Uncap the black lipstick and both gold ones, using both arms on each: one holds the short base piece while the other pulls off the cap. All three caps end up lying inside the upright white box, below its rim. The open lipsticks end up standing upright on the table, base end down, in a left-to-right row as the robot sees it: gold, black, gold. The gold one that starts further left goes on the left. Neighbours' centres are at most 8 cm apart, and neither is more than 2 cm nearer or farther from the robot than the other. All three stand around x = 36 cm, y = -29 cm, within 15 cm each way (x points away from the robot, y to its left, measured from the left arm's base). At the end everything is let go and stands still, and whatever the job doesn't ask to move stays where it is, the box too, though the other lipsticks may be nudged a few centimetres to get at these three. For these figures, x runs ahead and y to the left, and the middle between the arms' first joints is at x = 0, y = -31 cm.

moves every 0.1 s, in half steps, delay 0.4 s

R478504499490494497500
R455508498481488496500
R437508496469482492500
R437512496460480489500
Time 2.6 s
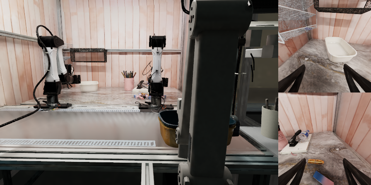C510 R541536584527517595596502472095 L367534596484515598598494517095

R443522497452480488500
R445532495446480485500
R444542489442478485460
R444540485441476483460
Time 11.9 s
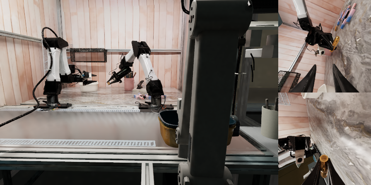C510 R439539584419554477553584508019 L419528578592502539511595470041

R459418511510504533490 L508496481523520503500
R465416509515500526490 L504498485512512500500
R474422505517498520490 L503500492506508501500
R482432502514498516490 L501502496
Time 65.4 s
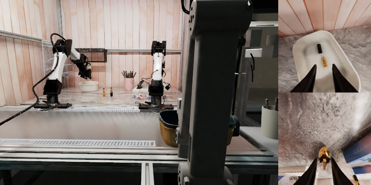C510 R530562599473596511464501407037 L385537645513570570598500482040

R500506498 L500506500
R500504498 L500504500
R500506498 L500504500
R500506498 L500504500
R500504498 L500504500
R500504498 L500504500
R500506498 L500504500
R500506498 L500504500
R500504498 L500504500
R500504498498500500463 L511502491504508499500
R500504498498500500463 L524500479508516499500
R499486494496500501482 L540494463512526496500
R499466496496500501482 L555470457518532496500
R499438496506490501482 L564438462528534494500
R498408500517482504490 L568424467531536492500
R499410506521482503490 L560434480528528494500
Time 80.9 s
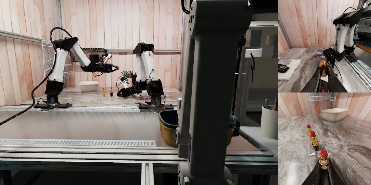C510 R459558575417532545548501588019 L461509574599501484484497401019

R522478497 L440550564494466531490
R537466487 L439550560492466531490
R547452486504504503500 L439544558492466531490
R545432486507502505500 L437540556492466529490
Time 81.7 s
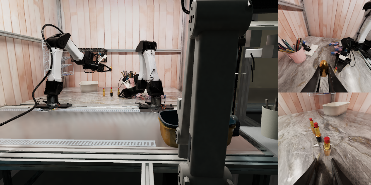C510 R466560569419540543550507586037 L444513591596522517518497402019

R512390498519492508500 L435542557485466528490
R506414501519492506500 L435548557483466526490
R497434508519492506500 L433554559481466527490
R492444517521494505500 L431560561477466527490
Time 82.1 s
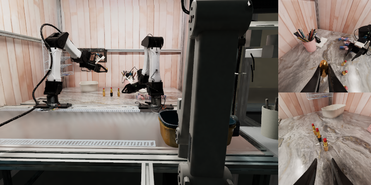C510 R471550567420540544551508585037 L434516601588535533536498407019

R491440523525494507500 L431566559475466527490
R490432530529494508500 L431566557473466526490
R488428532534496510500 L430566555473466524490
R490432530532496510500 L430564555471466522490
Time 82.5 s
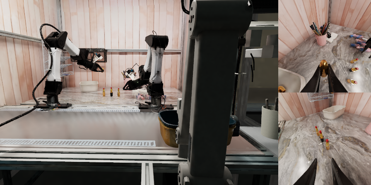C510 R473546563420542542551511586037 L424517610576545547552501415019

R493444523527498509500 L430564555468464520490
R496460517519498506500 L430566553468464520490
R497476510512500502500 L430566551466462518490
R499488506506500501500 L429572547464462517490
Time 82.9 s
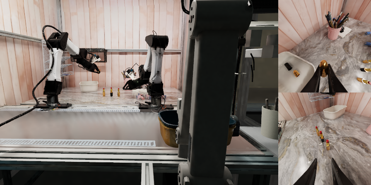C510 R473544564419541542549510586037 L414521620562556555566502425019

L431576547464462515490
L435588543464462515490
R500504500 L440598538461462513490
R500504500 L453606528461460513490
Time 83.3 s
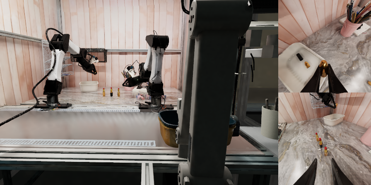C510 R472538566417534544548503588037 L404524631546566559578503437019

R500504500 L463610523461460511490
R500504500 L471606512461460511490
R500504500 L481600507461460509490
R500504500 L490592497463462509490
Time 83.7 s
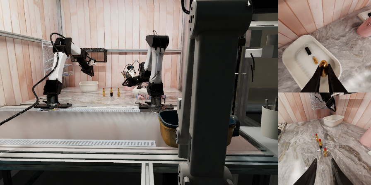C510 R472537567417533545548502588037 L395530640530575559587503452019

R500504500 L495586493465464507490
R500504500 L504580485470476504490
R502504500 L506576483476486503490
R502504500 L506572481480492503490
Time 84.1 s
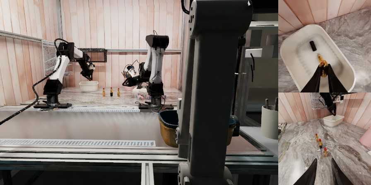C510 R472537567417533545548502588037 L389539645517583554594502467019

R502504500 L506568485484496502490
R500504500 L509570489484498502490
R500504500 L509574489486498502490
R500504500 L511578491486500502490
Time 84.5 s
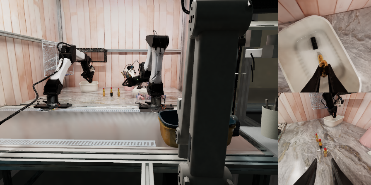C510 R472537567417533545548502588037 L388545646509587548598501480019

L511574491488500502490
L511570491488500502515
L511568489486500502515
L510564487486500502513
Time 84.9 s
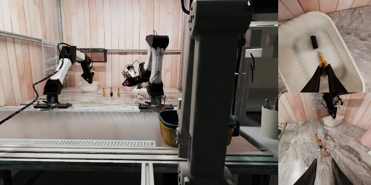C510 R472537567417533545548502588037 L388547646508588547598501481019

L512562486486500502500
L512558486486500502500
L510558487486500502500
L510530485488500500500
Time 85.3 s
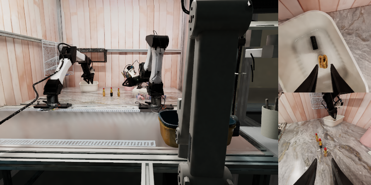C510 R472538567417534545548502588037 L388548646508588547598501481032

L504488485494502499500
L500444484509510495500
L498416486527518491500
L498394482537526487508
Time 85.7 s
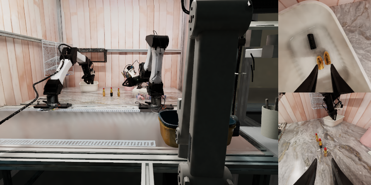C510 R472538567417534545548502588037 L389553646507589544598501481032

L501372492545528486508
L495370509549526486505
L494398515539520491500
L497420506531518492500
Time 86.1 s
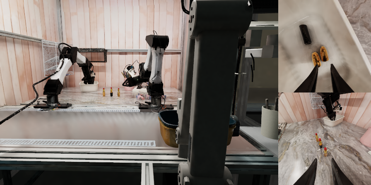C510 R472538567417534545548502588037 L390556642509591541598500479032

L500434500527516492500
L499438490523516493500
L495428495526514495500
L494422499526512495500
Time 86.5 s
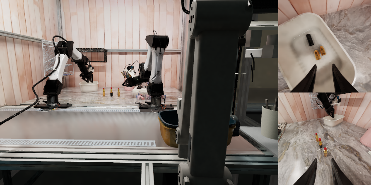C510 R472538567417534545548502588037 L389543639519582554595498469040

L494424499526512495500
L496430497524512495500
L495434495524512495500
L494440497520510495500
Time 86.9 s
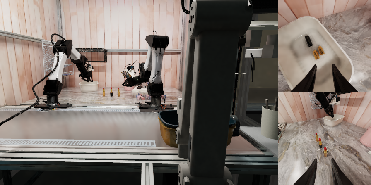C510 R472538567417534545548502588037 L390542637524579557593497464040

L496444499518508498500
L494446503516506498500
L496450501514506498500
L496452501514506498500
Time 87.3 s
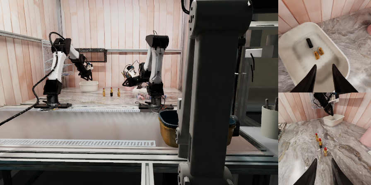C510 R472538567417534545548502588037 L389539636527575560592498461040

L496452501514506498500
L494456501512504498500
L496470501508502499500
L500490500
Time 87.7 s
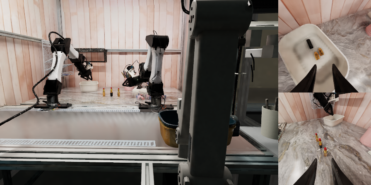C510 R472538567417534545548502588037 L389538636528574561592498460040

L502506500
L502512498
L502512498
L500510498
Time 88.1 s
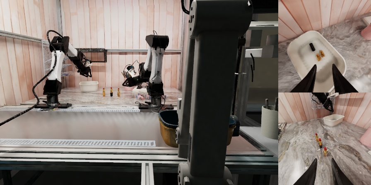C510 R472538567417534545548502588037 L389531637530570565591500458040

L500510500
L500508500
L500508500
L500508500
L502508500
L500508500
L500508500
L500508500
L500508500
L500506500
L500506500
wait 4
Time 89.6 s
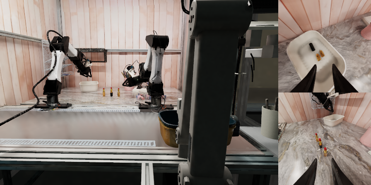C510 R472538567417534545548502588037 L389531637530570564591499458040

hold
hold
hold
hold
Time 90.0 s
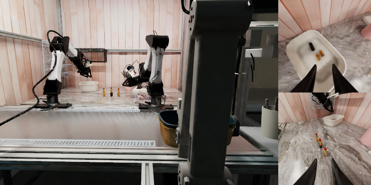C510 R472538567417534545548502588037 L389532636530570564591499458040

hold
hold
hold
hold
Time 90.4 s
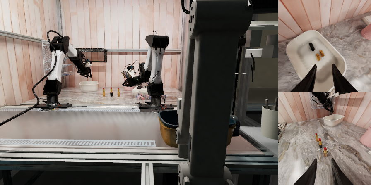C510 R472538567417534545548502588037 L389532636530570564591499458040

hold
hold
hold
hold
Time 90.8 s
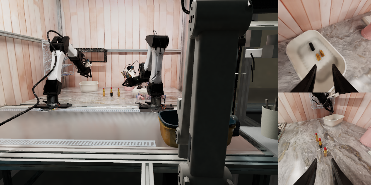C510 R472538567417534545548502588037 L389532636530570564591499458040

done
